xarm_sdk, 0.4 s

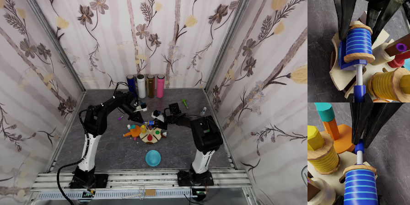R 330 -73 84, 11 85 -51, 99 -13 -1, 36. L 345 15 92, -40 -68 -61, -89 13 43, 12. Camera -141 -59 877, 64 -1 -77, -2 -100 0
right.set_servo_cartesian([329.7, -73.3, 84.3, -178.5, -59.1, 81.1])
right.set_gripper_position(304)
left.set_servo_cartesian([344.9, 14.7, 92.0, 144.7, -41.4, -73.1])
left.set_gripper_position(100)

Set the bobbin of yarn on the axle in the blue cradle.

right.set_servo_cartesian([330.4, -73.8, 83.3, -179.1, -58.7, 81.1])
right.set_gripper_position(0)
left.set_servo_cartesian([342.3, -4.7, 95.6, 142.6, -43.4, -71.7])
left.set_gripper_position(0)
